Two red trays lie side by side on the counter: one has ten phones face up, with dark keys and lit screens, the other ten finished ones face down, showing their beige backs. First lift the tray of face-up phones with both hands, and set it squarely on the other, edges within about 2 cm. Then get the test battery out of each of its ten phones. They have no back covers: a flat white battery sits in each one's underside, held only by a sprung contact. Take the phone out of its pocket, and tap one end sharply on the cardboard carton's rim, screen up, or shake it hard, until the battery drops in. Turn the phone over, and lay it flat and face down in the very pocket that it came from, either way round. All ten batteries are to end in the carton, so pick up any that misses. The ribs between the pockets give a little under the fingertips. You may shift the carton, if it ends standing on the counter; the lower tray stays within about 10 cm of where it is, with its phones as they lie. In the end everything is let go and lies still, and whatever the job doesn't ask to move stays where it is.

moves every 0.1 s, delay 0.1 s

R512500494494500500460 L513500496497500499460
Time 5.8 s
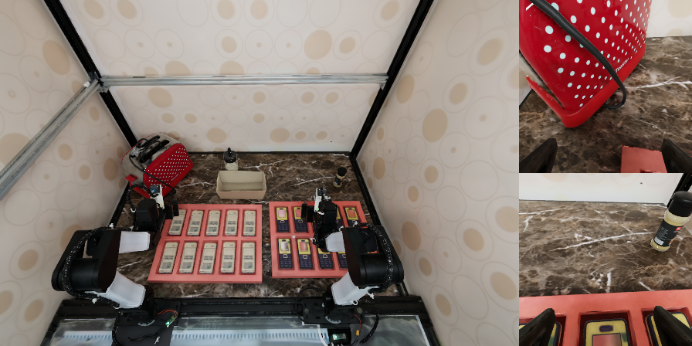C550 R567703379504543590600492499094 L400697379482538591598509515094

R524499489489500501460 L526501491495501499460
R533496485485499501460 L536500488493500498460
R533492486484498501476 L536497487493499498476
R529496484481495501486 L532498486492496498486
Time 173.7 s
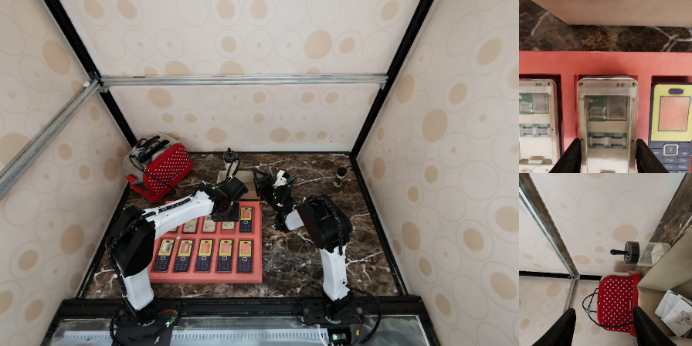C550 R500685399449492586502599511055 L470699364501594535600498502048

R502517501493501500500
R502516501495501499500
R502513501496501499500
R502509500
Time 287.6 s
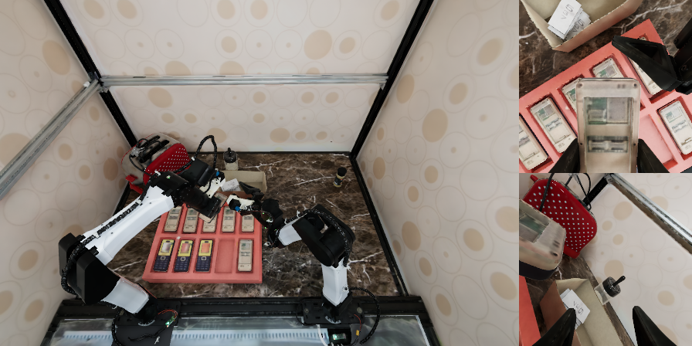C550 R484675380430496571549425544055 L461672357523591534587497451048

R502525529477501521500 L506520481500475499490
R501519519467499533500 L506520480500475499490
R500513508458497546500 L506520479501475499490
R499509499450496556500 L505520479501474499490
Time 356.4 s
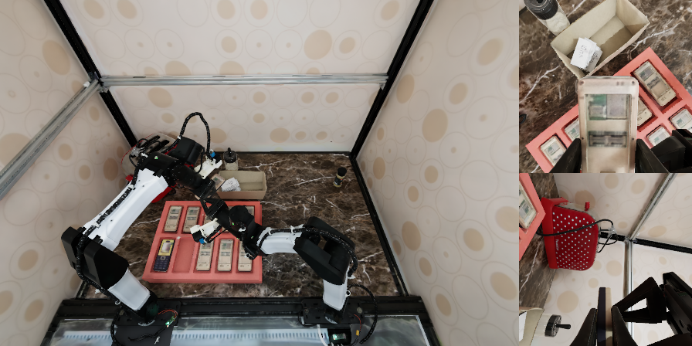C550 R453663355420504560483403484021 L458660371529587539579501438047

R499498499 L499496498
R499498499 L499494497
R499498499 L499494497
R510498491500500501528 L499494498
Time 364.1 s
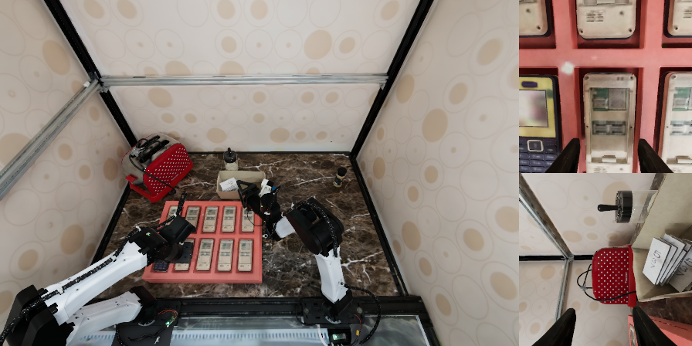C550 R484690388438498578501600504055 L432699327499595532600501501052

L474495498
L475501496499505502509
L479505496498508502509
L477505497499507501506
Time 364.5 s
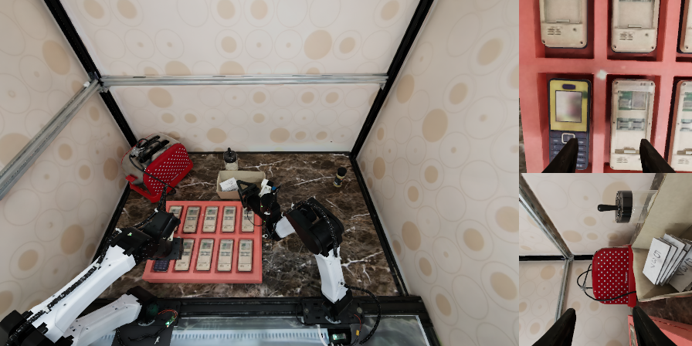C550 R484690388438498578501600504055 L424695328500594534600499504058

L485503498500507501500
L490504498499507501500
L492507498499506501500
L490508499499504501500
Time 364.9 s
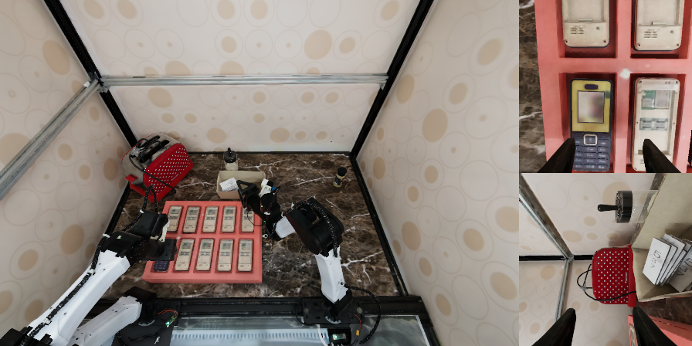C550 R484690388438498578501600504055 L418696327500594534600499502061

L491507500500504500500
L493504502501504500500
L494504503501504500500
L494504504502504500500
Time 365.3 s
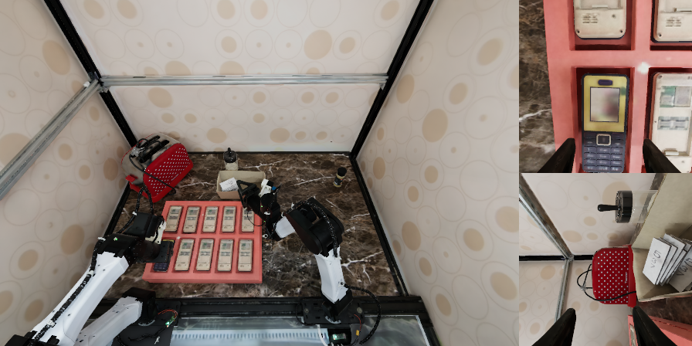C550 R484690388438498578501600504055 L415698326499595533600500501061

L495504505502503500500
L498502505502503500500
L501500505502503499500
L501500505502503499500
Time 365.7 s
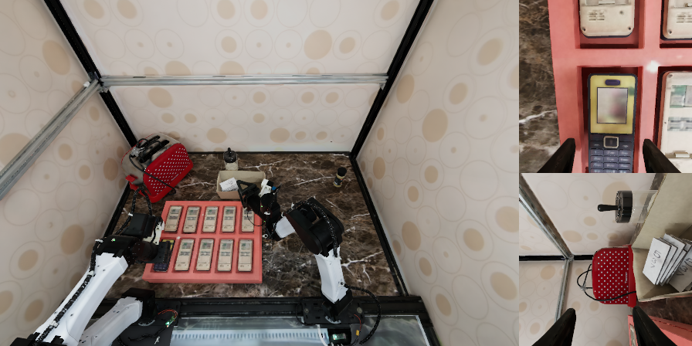C550 R484690388438498578501600504055 L413699326500595532600500500061

L501500504
L501500504
L501500503
L500501502
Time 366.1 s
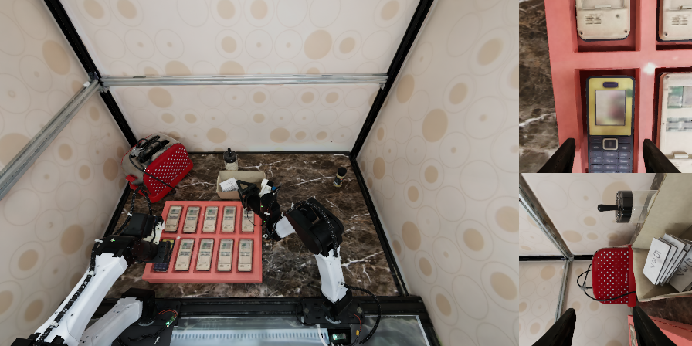C550 R484690388438498578501600504055 L413699327501594533600500498061

hold
hold
hold
hold
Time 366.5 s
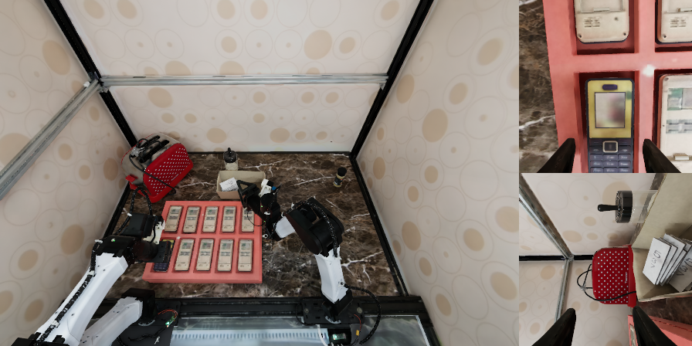C550 R484690388438498578501600504055 L413699327501594534600500497061

L501504500500499500500
L501507500
L501511501
L501513504
L501514504
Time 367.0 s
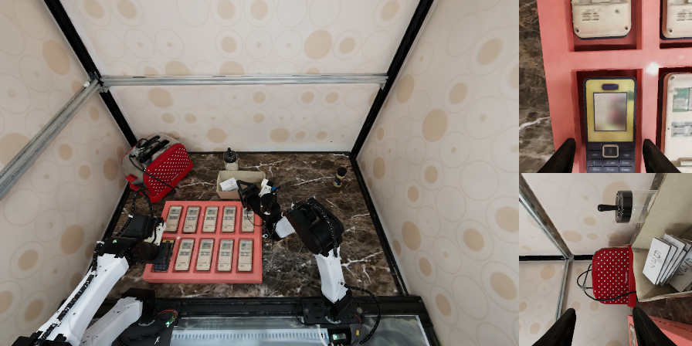C550 R484690388438498578501600504055 L413701327501594534600500497061

L501515504
L501516504
L501518504
L501518504
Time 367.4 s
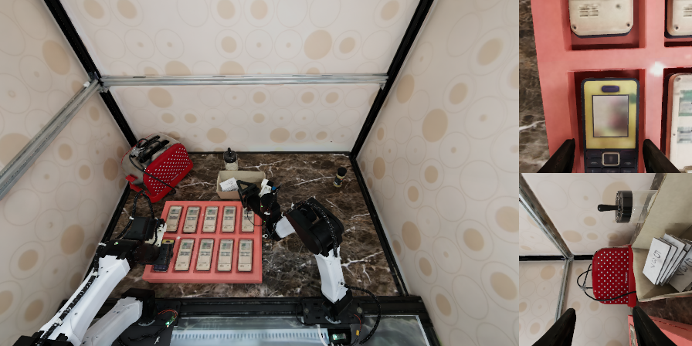C550 R484690388438498578501600504055 L413703327501594535600500497061

L501518504
L501517503500498500477
L500516502500498500477
L502508499499498500486
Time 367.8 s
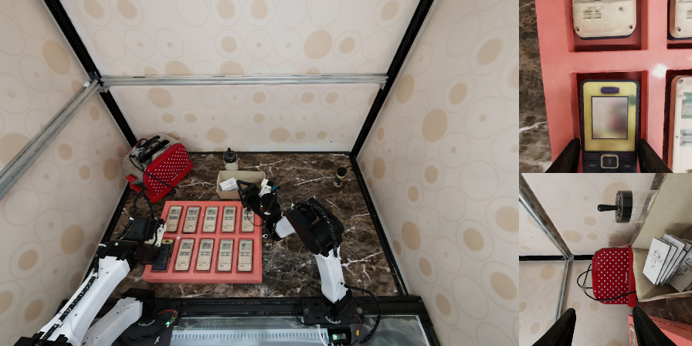C550 R484690388438498578501600504055 L413703327500593536600501498050

L505501499498499498490
L500500500500500500490
L500500500500500500490
hold
